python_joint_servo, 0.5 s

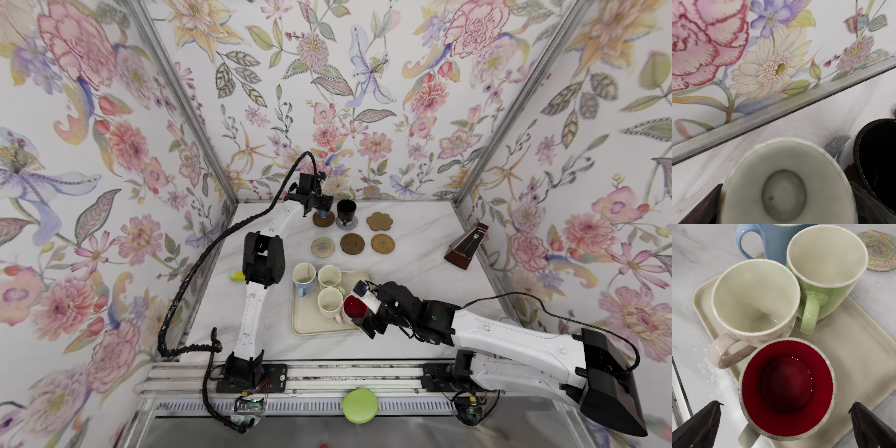R joints 59 67 37 -16 1 1, 169 -26 111, 36 58 -73, 84 -54 0, 94. L joints -15 142 129 -25 8 5, 639 115 129, 71 -33 -62, -42 -91 1, 80. Camera -62 60 793, 64 0 -77, 0 -100 0
right.servo_j([1.031, 1.166, 0.649, -0.285, 0.010, 0.020])
right.gripper.move(0.094)
left.servo_j([-0.265, 2.482, 2.244, -0.441, 0.145, 0.095])
left.gripper.move(0.080)

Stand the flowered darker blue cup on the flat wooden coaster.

right.servo_j([1.028, 1.256, 0.620, -0.162, 0.012, 0.013])
right.gripper.move(0.095)
left.servo_j([-0.264, 2.475, 2.188, -0.396, 0.144, 0.098])
left.gripper.move(0.059)
